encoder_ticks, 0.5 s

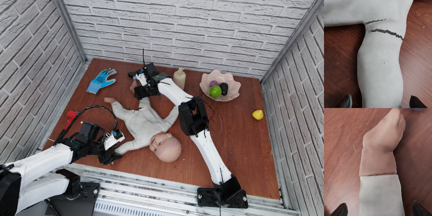R joints 33 153 139 -43 -16 3, 509 78 41, 28 50 -82, 59 -76 -26, 68. L joints -19 62 16 -17 27 30, 174 157 36, 23 -57 -79, -85 -51 12, 61. Camera -118 -47 846, 56 1 -83, 4 -100 2
2424,3792,3624,1561,1870,2087,68,1827,2748,2235,1855,2353,2384,61

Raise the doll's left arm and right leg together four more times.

2428,3803,3619,1581,1883,2096,68,1809,2776,2206,1938,2345,2367,62
